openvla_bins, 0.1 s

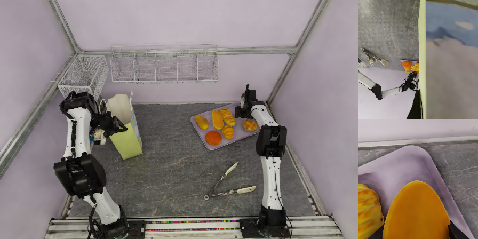R 399 -33 1139, 5 14 99, 100 4 -5, 59. L -249 42 794, 58 29 76, -46 -66 60, 2. Camera 881, 0 -64 -77

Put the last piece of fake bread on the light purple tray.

128 128 128 128 128 128 206 128 128 128 128 128 128 108
